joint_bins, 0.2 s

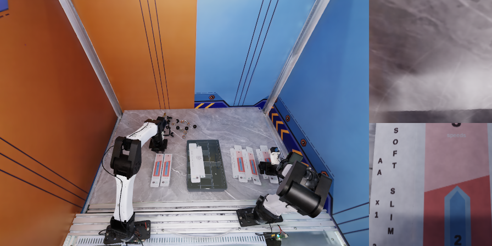R joints -46 80 25 -4 -20 -31, 234 -464 11, 58 -10 -81, -18 -98 -1, 94. L joints -20 127 101 -64 1 -12, 393 159 34, -2 1 -100, -14 -99 0, 27. Camera -123 35 847, 67 -4 -74, -10 -99 -3

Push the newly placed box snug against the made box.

127 126 129 125 127 127 145 128 128 128 128 128 128 70
